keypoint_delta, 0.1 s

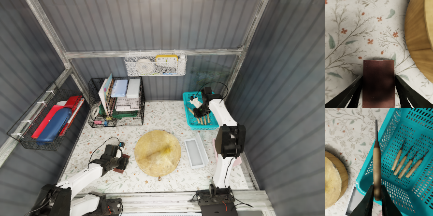R 210 746 570, -21 94 28, 88 6 47, 14. L -287 885 321, 11 89 43, 97 0 -25, 66. Camera 899, -2 76 65, 100 3 0

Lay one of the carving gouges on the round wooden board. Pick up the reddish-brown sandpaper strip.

R464485476496497502468496495 L500493542485491529503491509
